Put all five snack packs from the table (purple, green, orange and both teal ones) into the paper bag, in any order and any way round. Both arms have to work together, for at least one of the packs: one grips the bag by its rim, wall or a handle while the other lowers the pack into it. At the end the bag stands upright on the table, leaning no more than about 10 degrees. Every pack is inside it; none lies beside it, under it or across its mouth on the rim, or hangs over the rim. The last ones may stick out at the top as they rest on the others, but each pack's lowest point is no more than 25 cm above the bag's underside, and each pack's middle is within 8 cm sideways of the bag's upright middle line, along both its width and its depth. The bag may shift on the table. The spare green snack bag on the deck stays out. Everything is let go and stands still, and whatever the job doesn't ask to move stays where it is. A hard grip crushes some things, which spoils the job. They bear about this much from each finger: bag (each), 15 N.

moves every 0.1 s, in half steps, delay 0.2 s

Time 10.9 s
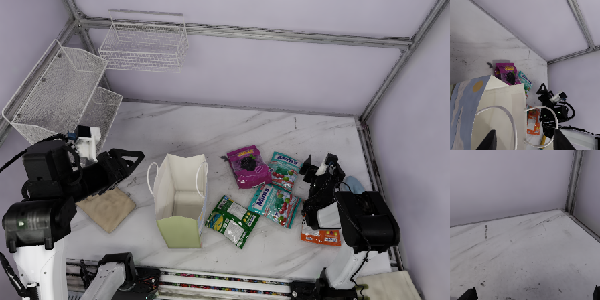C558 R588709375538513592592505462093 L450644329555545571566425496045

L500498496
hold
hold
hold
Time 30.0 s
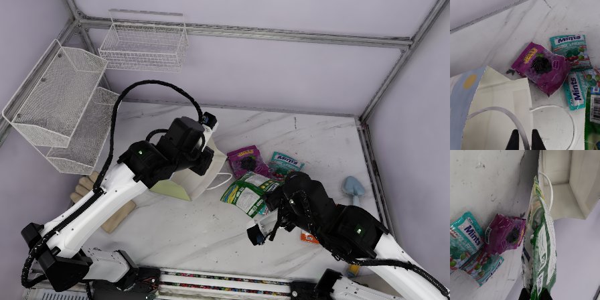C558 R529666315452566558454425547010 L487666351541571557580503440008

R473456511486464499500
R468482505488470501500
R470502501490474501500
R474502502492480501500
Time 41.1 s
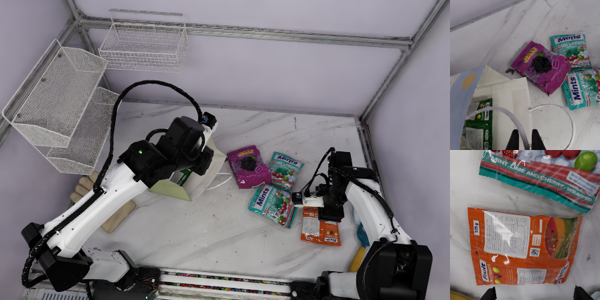C558 R580714323497600507515493599063 L487667351541571557580502440008

R519516484492508497500
R518516482492508497500
R516514482492508497500
R514512483492508497500
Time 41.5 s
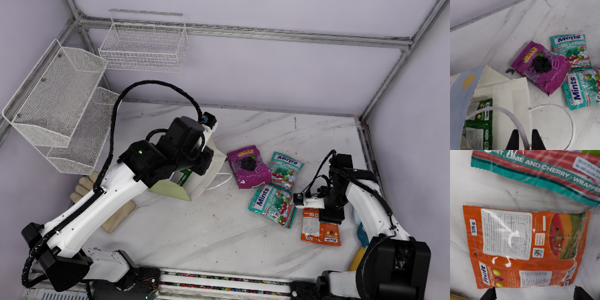C558 R581717322498600506518494598063 L487667351541571557580502440008

R511508485494506497500
R509504485494504497500
R509500485494504497500
R509500485494504499500
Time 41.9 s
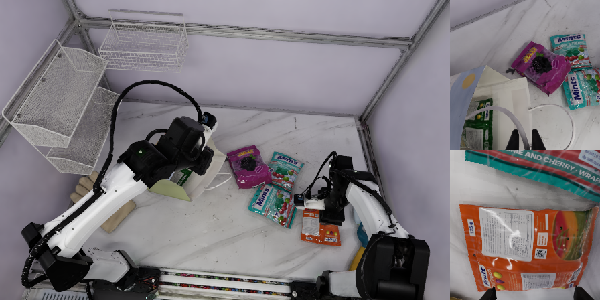C558 R582719322499600505519495598063 L487667351541571557580502440008

R507500485494504499500
R507500485494502499500
R505500486494502499500
R503500486494502499500
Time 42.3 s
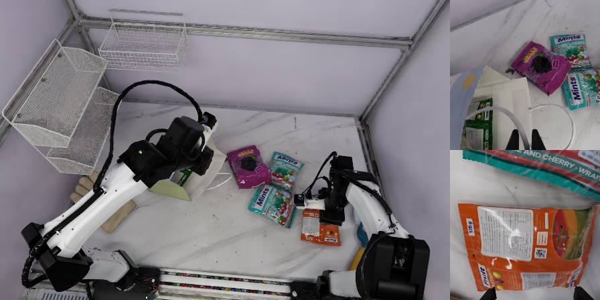C558 R583719322499600505520495598063 L487666351541571557580502440008

R501500488
R501498492
R500498496
hold
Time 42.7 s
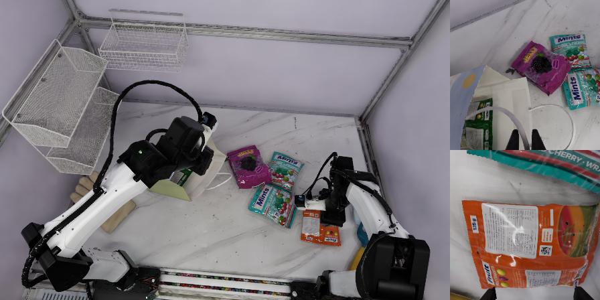C558 R583719320500600503521497598063 L487666351541571557580502440008

hold
hold
hold
R505520506502502500500
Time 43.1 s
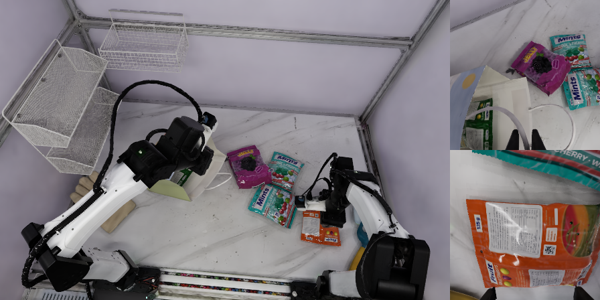C558 R583719320500600502521498598063 L487666351541571557580502440008

R511542509502504500500
R511556511502506500500
R512556517504506500500
R508544521508502499500
R506534524508502499500
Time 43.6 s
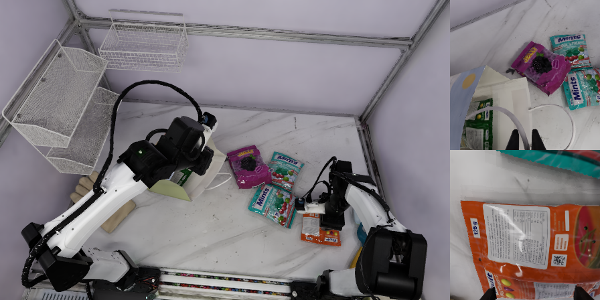C558 R584726318500600499524501597063 L487666351541571557580502440008

R504522520508500499500
R501512516506500499500
R504510518506516499500
R504510520504532500500
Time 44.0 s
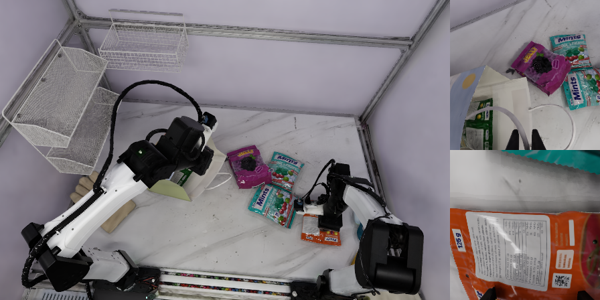C558 R585729320500600500524500597063 L487666351541571557580502440008

R504510522504546500500
R506508524504554500500
R506508524504558500500
R508508523504558500500
